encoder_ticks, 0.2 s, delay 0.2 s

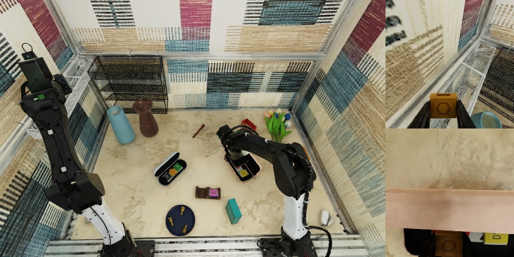R joints 29 116 85 -55 18 93, 368 -164 36, 18 -25 -95, -90 -42 -6, 31. L joints 26 107 135 -49 -8 -4, 453 548 445, 76 53 -38, 57 -82 1, 31. Camera -108 54 875, 63 0 -77, -1 -100 -1
2375,3372,3010,1426,2252,3111,31,2346,3264,3580,1487,1961,2000,31

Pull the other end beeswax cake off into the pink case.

2372,3373,2980,1412,2270,3109,0,2351,3250,3490,1544,1967,1999,0
